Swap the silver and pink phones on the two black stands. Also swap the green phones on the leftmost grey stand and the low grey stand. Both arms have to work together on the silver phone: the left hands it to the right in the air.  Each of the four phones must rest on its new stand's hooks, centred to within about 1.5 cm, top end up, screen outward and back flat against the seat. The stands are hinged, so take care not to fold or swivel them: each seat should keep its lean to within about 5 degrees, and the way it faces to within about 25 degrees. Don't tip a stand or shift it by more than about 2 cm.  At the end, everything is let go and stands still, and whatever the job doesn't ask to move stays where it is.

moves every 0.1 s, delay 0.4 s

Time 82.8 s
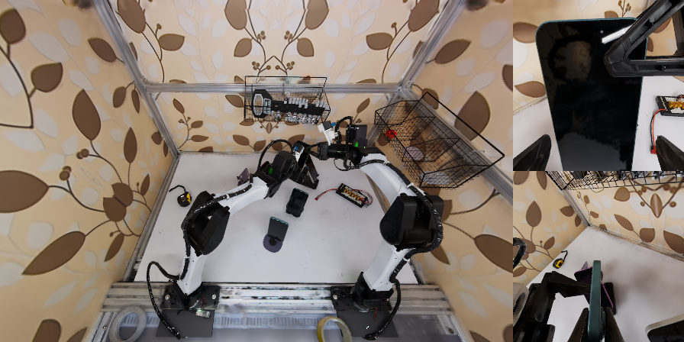C550 R551633390418534546558548566011 L544648385558538572578498438093

L500507503
L500503501
hold
L501497500
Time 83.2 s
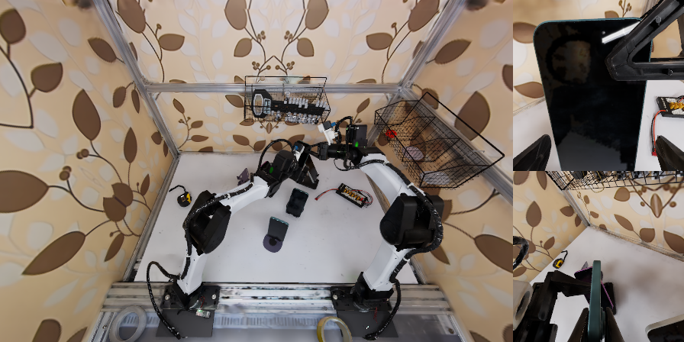C550 R551633390418534546558548566011 L545650386558539572578498438093

hold
hold
hold
L499500501
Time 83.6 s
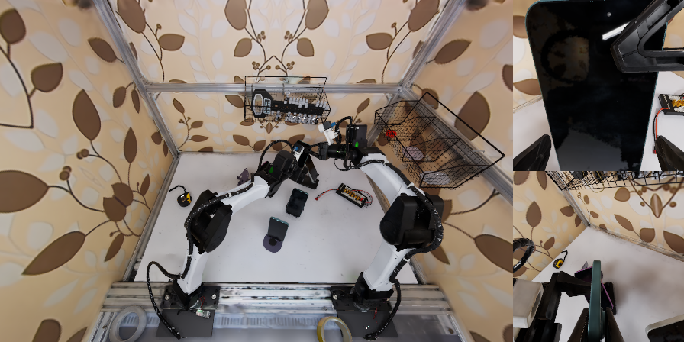C550 R551633390418534546558548566011 L545651387558540571578498438093

L497500502
L497500502500500500463
L497500502500500500463
L499500501500500500479
L500500500500500500486
L500500500500500500486
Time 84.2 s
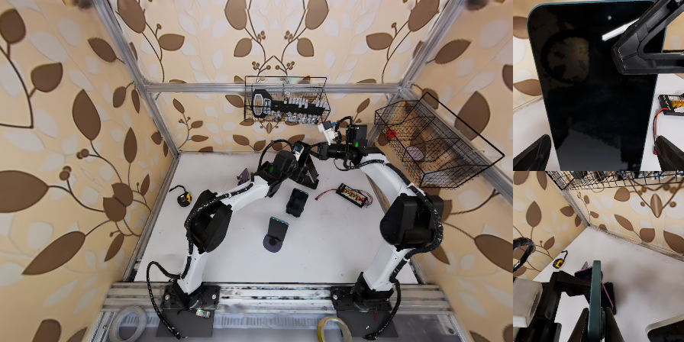C550 R551633390418534546558548566011 L545651387558540571578497438077

L500500500500500500486
R500500500500500500523
R500500500500500500523
R500500500500500500519
R500503500 L500495501
R500506501 L500491502503500498490
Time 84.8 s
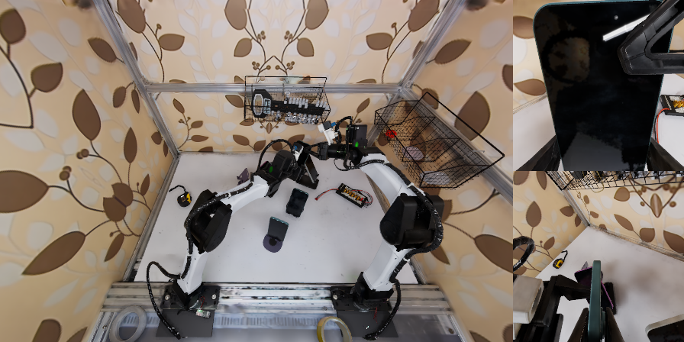C550 R551633390418534546558548566014 L544651387557540571579498438071

R500507501 L501490502503500498490
R508503497 L501490501503500498490
R515500493 L501491501503500498490
R523497487 L501491501503500498490
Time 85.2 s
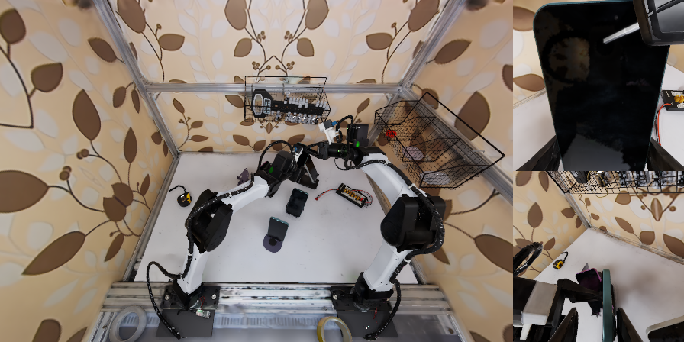C550 R551632390418533547557547567033 L544653387557543570579498438071

R528493483 L501491501502500498490
R525492481 L491492496501501501490
R520493481 L480491490500503504490
R510499485498498499500 L462489481498505508490
R503502490497498499500 L447483472498507512490
R499504493497498500500 L437482464497511516490
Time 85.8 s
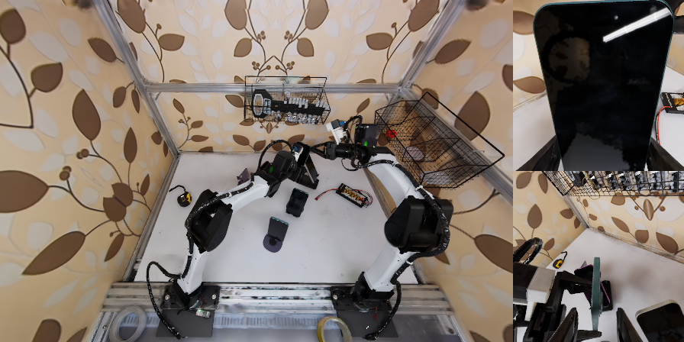C550 R560629387419533549559547566033 L544652387557542571579497438071

R499503495 L433487459496515519490
R499502496 L433505454493521521490
R499502496 L434525450489526523490
R500502497 L439546447486527521490
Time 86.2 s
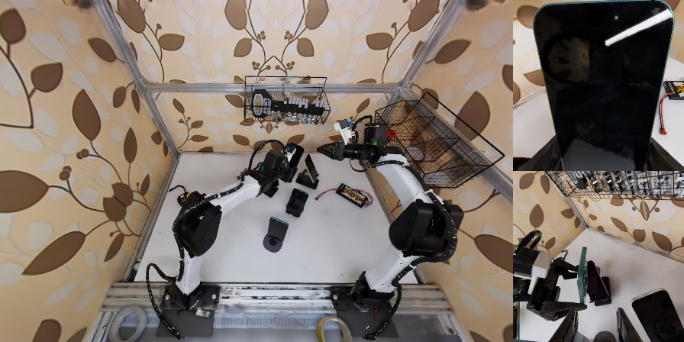C550 R563628385419533548559547566033 L530648383556546568576502436071

R500501498 L444558445484527517490
L448563444485527510490
L450558446486528504490
L454546451490528499490
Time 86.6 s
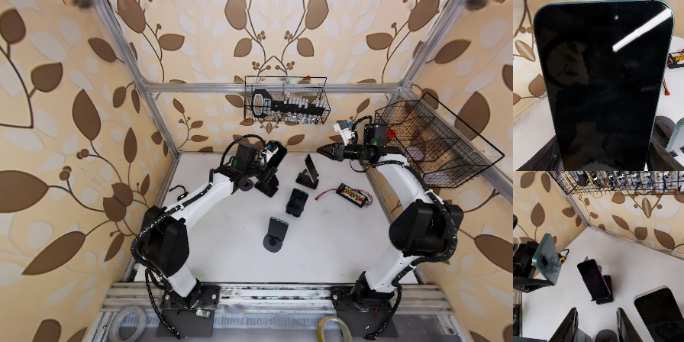C550 R563628384418534547558548566033 L508645375558556559564513425071

L459535454493528496490
L473524458495526494490
L484520459494524494490
L498515464493519494490
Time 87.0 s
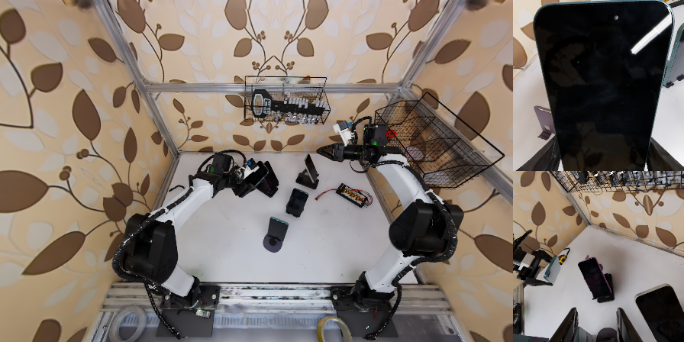C550 R563629384418534546558548566033 L485663365562568540547509412071

L505515467490514495490
L509514470489510495490
L508514473488507495490
L508514474487505495490
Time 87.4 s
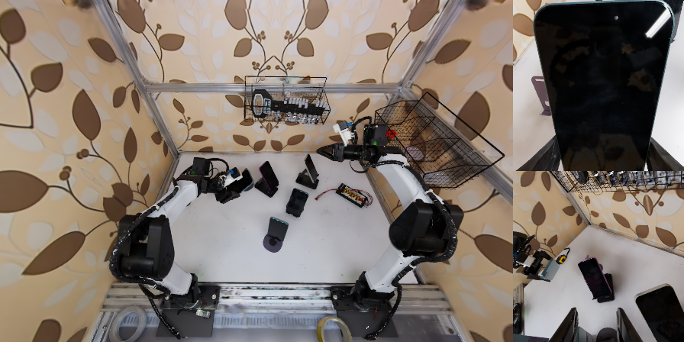C550 R563629384418534546557548566033 L477665362568565534534513407071

L508515475486505496490
L506514477487504496490
L504511481489502497490
L502506486492501498490
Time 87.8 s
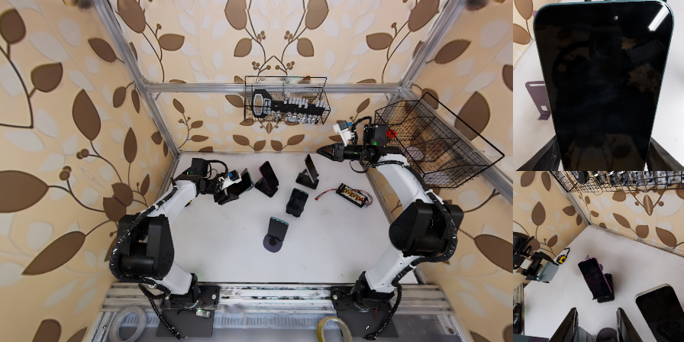C550 R563629384418534546557548566033 L477665360570564531529514405071

L501502492495500499490
L500500497
hold
hold
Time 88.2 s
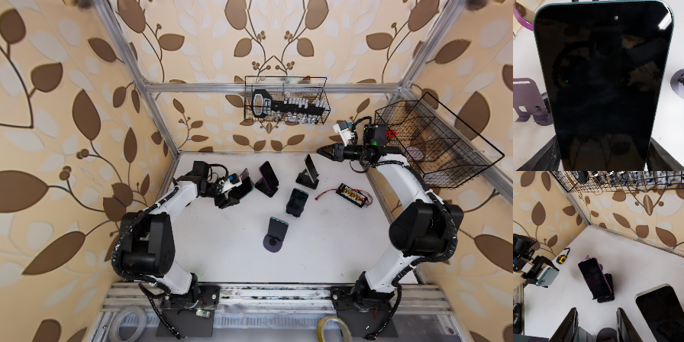C550 R563629384418534546557548566033 L479669355573565523527503404071

hold
hold
L500499502
hold
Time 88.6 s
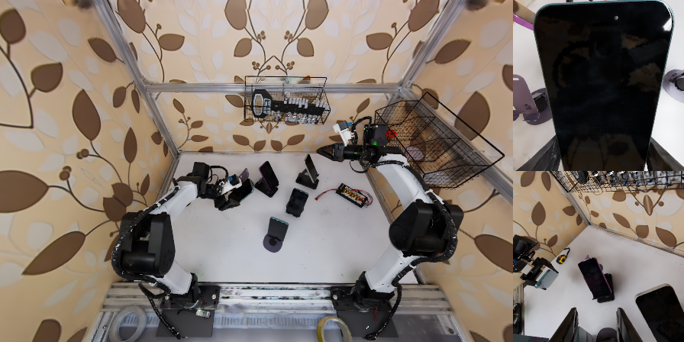C550 R563629384418534546557548566033 L479669354573565521526501404071

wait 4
L502499511501500499490
L504499521502500497490
L507499536503500495490
L510497545504501493490
L508494535504501494490
L509493536505501493490
L510492537505501491490
L508493532504501493490
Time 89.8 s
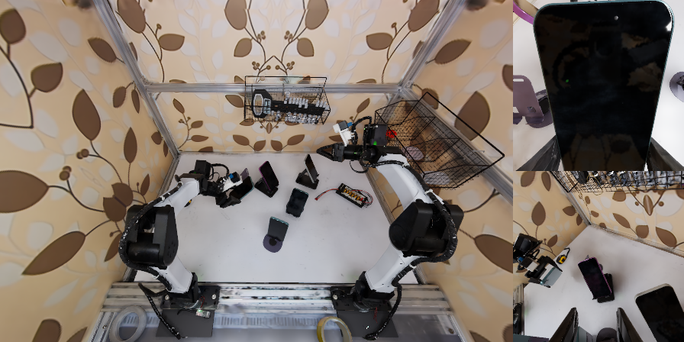C550 R563629384418534546557548566033 L480671361575563520527499404071

L509494535504501492490
L509493534504501492490
L508492532504500493490
L507494529504500493490
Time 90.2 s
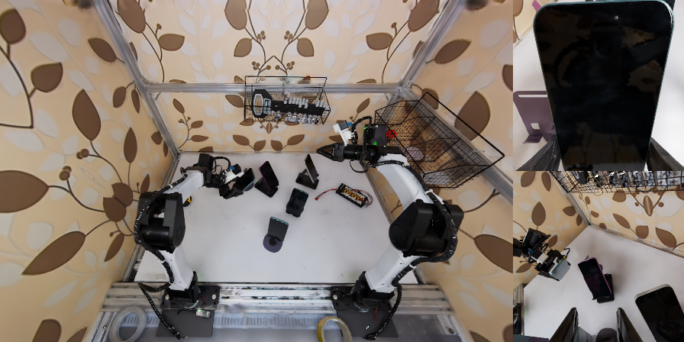C550 R563629384418534546558548566033 L482672372578559522527500404071

L507494525503501494490
L507493526504501494490
L506493523504501495490
L505494517503501495490
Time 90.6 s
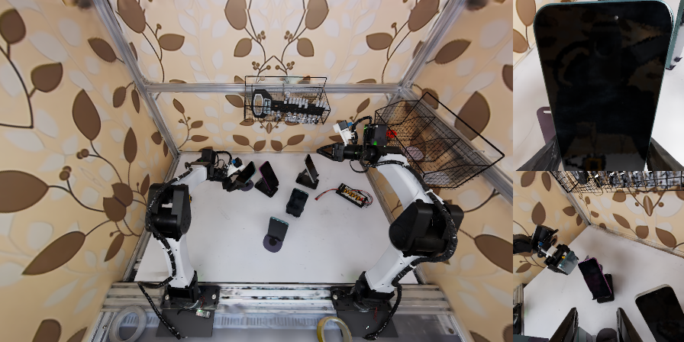C550 R563629384418534546558548566033 L484672381581554523527500404071

L505494515503501496490
L505494514503501496490
L505494514503501496490
L505494514503501497490
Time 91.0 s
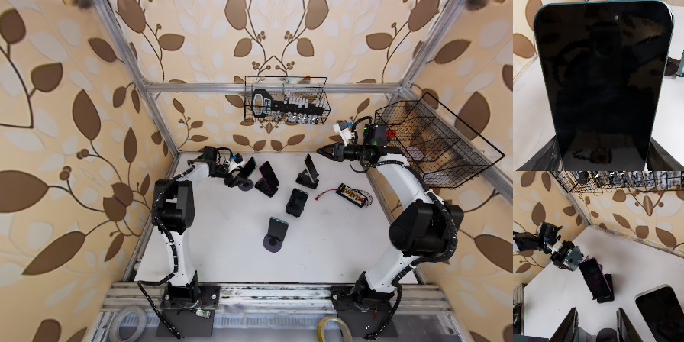C550 R563629384418534546558548566033 L486672387583551523527500404071

L505494514503501497490
L504495511503501497490
L504495507503501497490
L503495505503501498490
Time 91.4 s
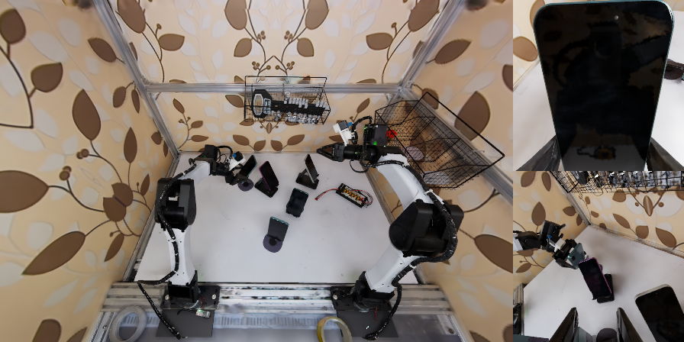C550 R563629384418534546558548566033 L486672390584549524527499404071

L503495504503501498490
L503496504503501499490
L503496504503502499490
L503497503502501499490
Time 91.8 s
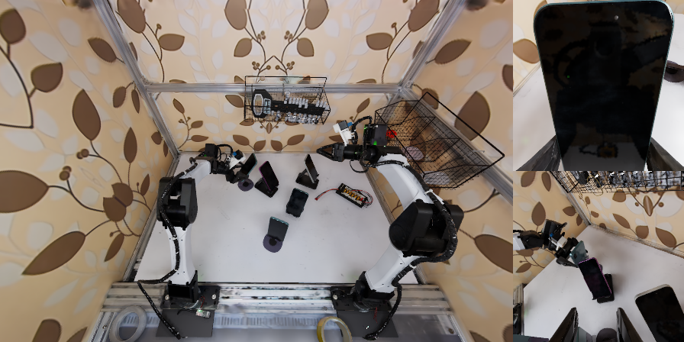C550 R563629384418534546558548566033 L487672392584548524528499404071

L502497503
L502498501
hold
hold
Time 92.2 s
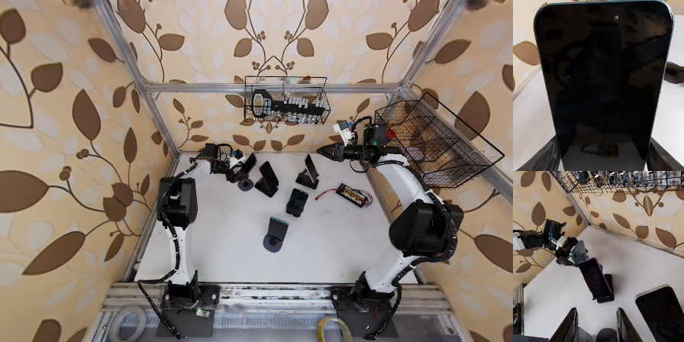C550 R563629384418534546558548566033 L487671393585547524527500404071

hold
hold
hold
L499508500
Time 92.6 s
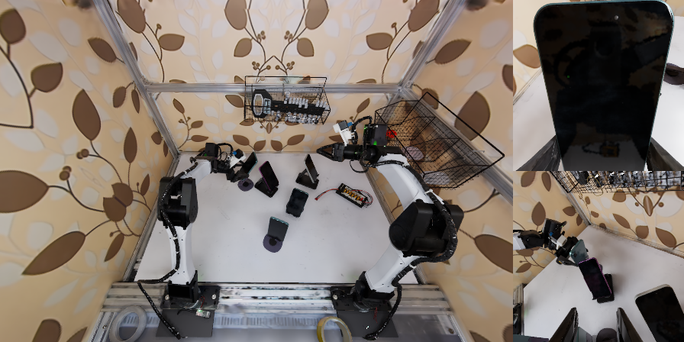C550 R563629384418534546557548566033 L488670393585546524527501404071

L499513500500500502490
L499513500
L497516499
L495516499500500503490
L493516499500499503490
L493514498500499503490
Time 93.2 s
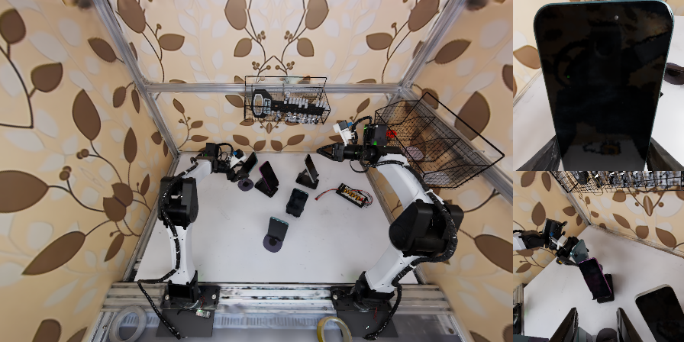C550 R563629384418534546557548566033 L488672394585546524527501404071

L492515498499499504490
L491517497499499504490
L490520496498499504490
L490520495498499505490
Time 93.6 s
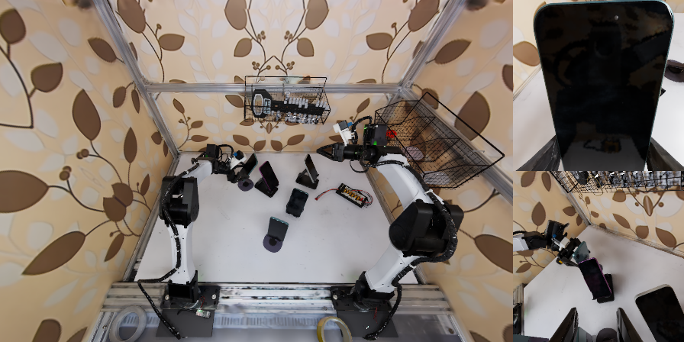C550 R563629384418534546557548566033 L488674394585546524526502403071

L491518495497499504490
L491517495497498504490
L491517495496498504490
L491516495496498504490
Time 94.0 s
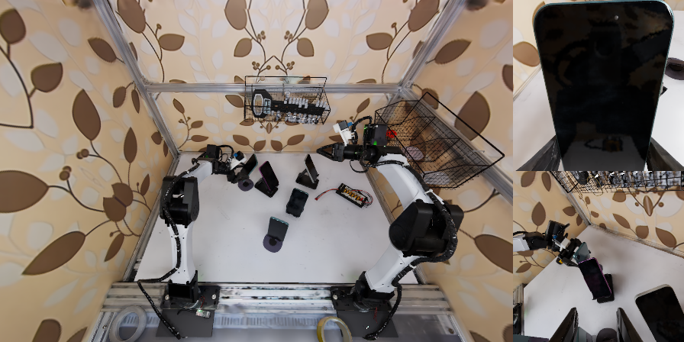C550 R563628384418534546557548566033 L488675394585547523525503403071

L491516495496498504490
L491516495496498504490
L491515495496498503490
L493511496497498503490
L496506498
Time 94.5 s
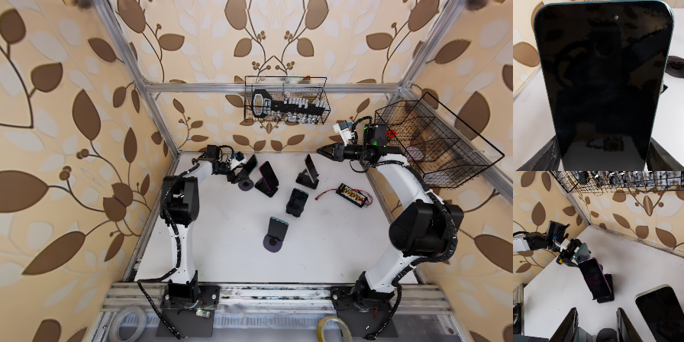C550 R563628384418534546557548566033 L488675394585547523524504403071

hold
hold
L501498500
L501498500
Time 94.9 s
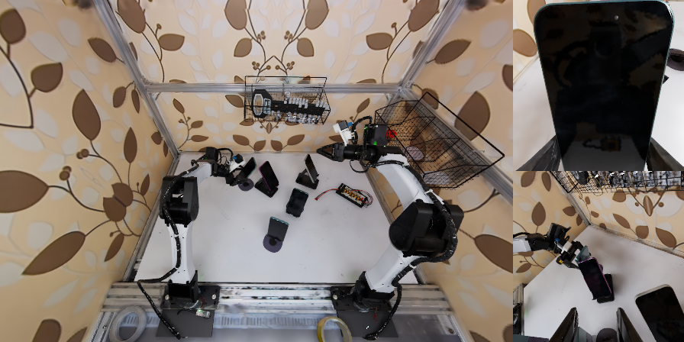C550 R563628384418534546557548566033 L485679392583550523526501404071

L501498500
L501498500
L501498500
L501498500
L501498500
L501498500
L501498500500500499517
L501498500500500499517
L501498500500500499514
hold
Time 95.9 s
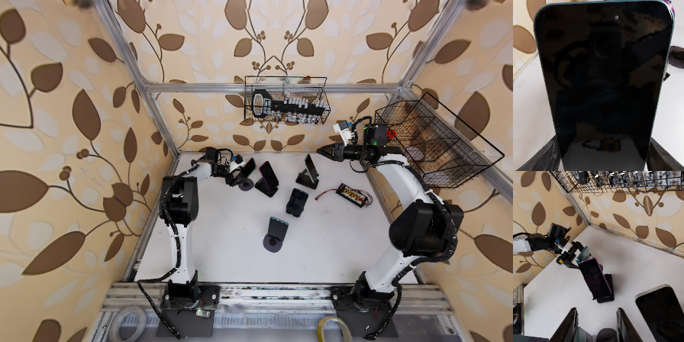C550 R563628384418534546557548566033 L485680393583551523526501404071

hold
hold
L490493497
L479487494
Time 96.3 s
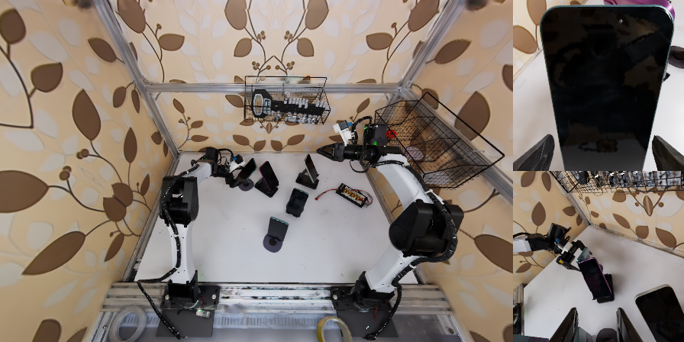C550 R563628384418534546557548566033 L485679393583551523526501404086

L466479489
L456470486
L460465486
L468464487503502501500
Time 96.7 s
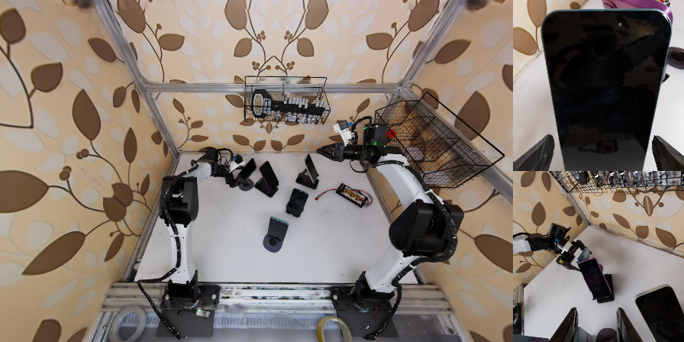C550 R563628384418534546557548566033 L484679392584550523526501403086

L484473489502503500500
L494483490501503500500
L500488493
L501489495
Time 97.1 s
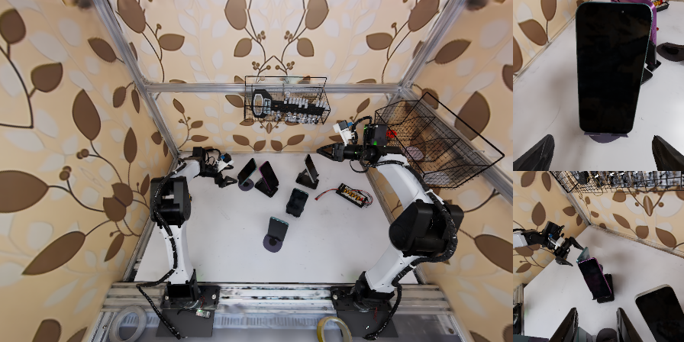C550 R563628384418534546557548566033 L470674390583550525529500404086

L501489497
L501488498
L501489499
L501490499
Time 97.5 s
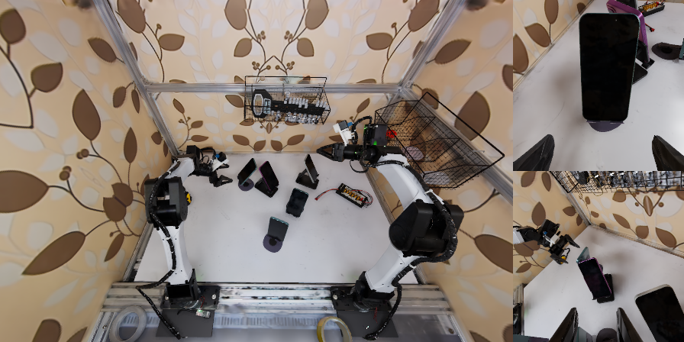C550 R563628384418534546557548566033 L468672389583550524528500404087

L500494499
L500498500
hold
hold
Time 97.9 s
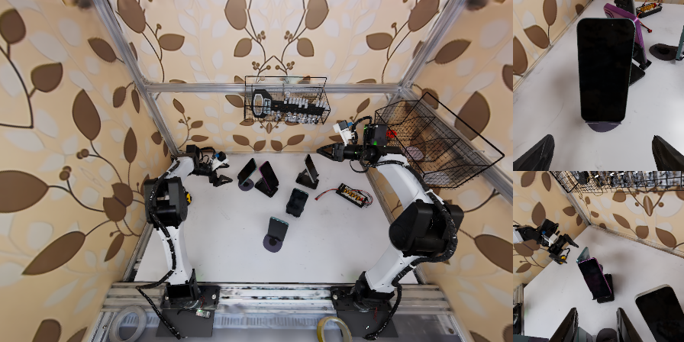C550 R563628384418534546557548566033 L468669388583550524527501404087

L500502501
L500502500
L500502500
L500502500
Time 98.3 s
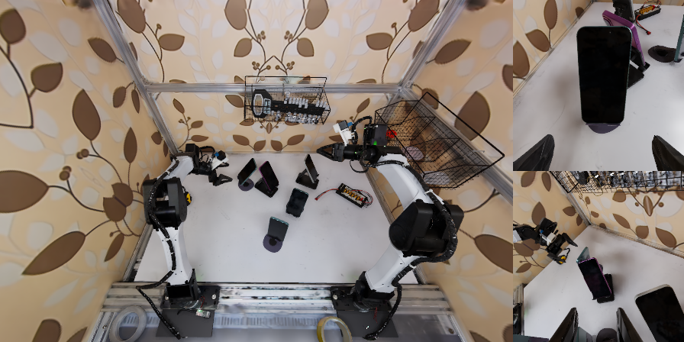C550 R563628384418534546557548566033 L468669388583550524527501404087

L500502500
L500502500
L500502500
hold
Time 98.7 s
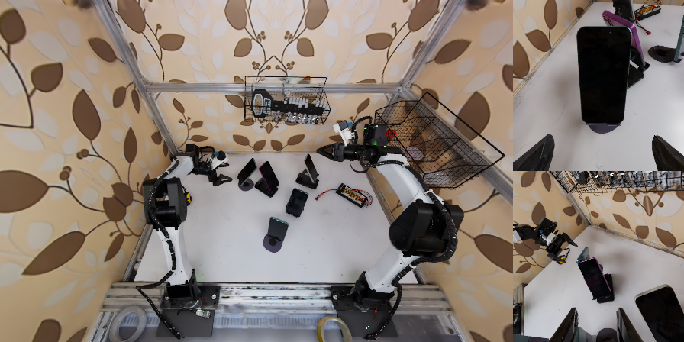C550 R563628384418534546557548566033 L468669388583550524527501404087

hold
hold
hold
hold
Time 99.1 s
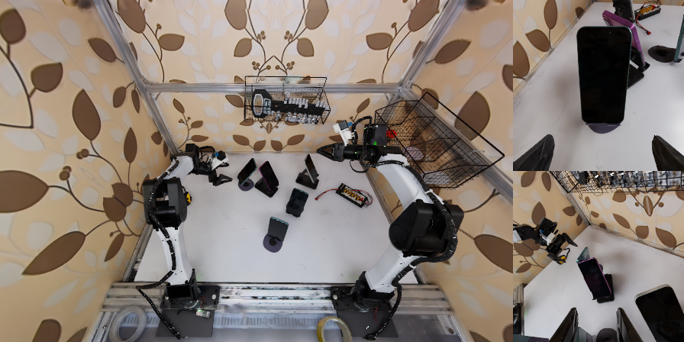C550 R563628384418534546557548566033 L468669388583550524527501404087

hold
hold
hold
hold
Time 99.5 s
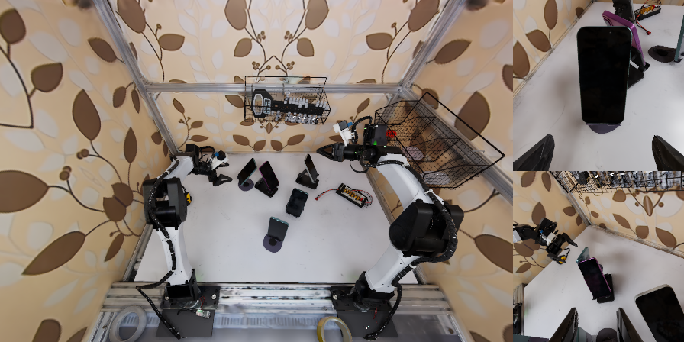C550 R563628384418534546557548566033 L468669388583550524527501404087

done
